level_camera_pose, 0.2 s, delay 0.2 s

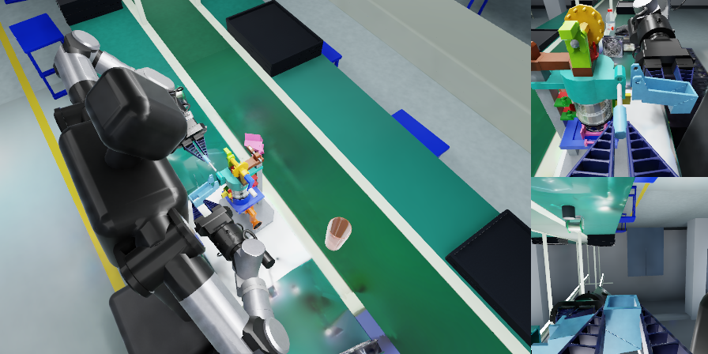R -217 994 527, -59 28 76, -79 -1 -61, 32. L -201 935 668, 59 25 -76, -79 0 -61, 13. Camera 1228, 0 84 53, 100 0 0
R446748382441528576421499439032 L450734417559525424421500439013

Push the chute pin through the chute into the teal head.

R447749383441526576421499439018 L450734417559525424421500439000
